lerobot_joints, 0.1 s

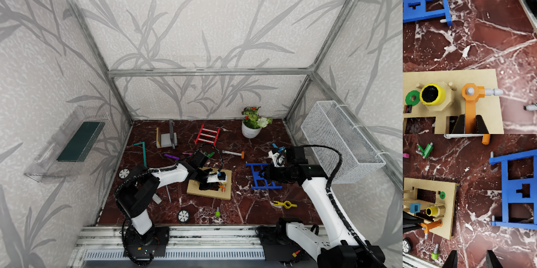R joints -1 59 51 -59 -25 11, 226 -236 169, 37 41 -83, -1 -89 -45, 27. L joints -42 100 54 -14 38 49, 214 -24 70, -12 -71 -69, -98 19 -2, 10. Camera -119 46 888, 64 1 -77, 0 -100 -1
{"right_j1.pos": -0.9, "right_j2.pos": 58.5, "right_j3.pos": 50.5, "right_j4.pos": -58.6, "right_j5.pos": -25.0, "right_j6.pos": 10.7, "right_grip.pos": 29, "left_j1.pos": -41.8, "left_j2.pos": 99.7, "left_j3.pos": 53.5, "left_j4.pos": -14.5, "left_j5.pos": 38.0, "left_j6.pos": 48.9, "left_grip.pos": 10}

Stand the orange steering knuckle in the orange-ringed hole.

{"right_j1.pos": -0.9, "right_j2.pos": 58.5, "right_j3.pos": 50.5, "right_j4.pos": -58.6, "right_j5.pos": -25.0, "right_j6.pos": 10.7, "right_grip.pos": 30, "left_j1.pos": -41.9, "left_j2.pos": 99.1, "left_j3.pos": 53.7, "left_j4.pos": -16.6, "left_j5.pos": 37.3, "left_j6.pos": 48.5, "left_grip.pos": 0}
